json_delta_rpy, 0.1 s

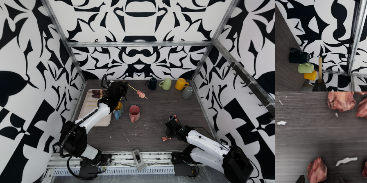R 177 -228 25, 40 -3 -92, 1 -100 3, 43. L 447 105 279, 91 -33 -25, 20 -18 96, 3. Camera -128 41 909, 62 -2 -78, -2 -100 1

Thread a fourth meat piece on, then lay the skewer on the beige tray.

{"right": {"position": {"x": -0.4, "y": 0.2, "z": -2.7}, "grip": 0.40}, "left": {"grip": 0.00}}
